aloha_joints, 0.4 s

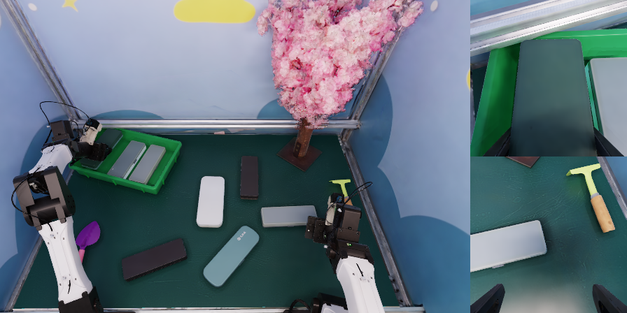R joints -11 49 26 -24 0 -2, 253 -357 101, 65 -14 -75, -20 -98 0, 92. L joints 21 143 120 -27 25 29, 606 456 68, 69 -20 -69, -29 -96 -2, 68. Camera -132 -54 891, 65 -2 -76, -1 -100 2
[0.361, 2.492, 2.092, -0.468, 0.434, 0.510, 0.74, -0.190, 0.856, 0.450, -0.420, -0.006, -0.027, 1.00]

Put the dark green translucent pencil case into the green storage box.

[0.359, 2.565, 2.031, -0.354, 0.433, 0.495, 0.61, -0.190, 0.856, 0.450, -0.420, -0.006, -0.027, 1.00]
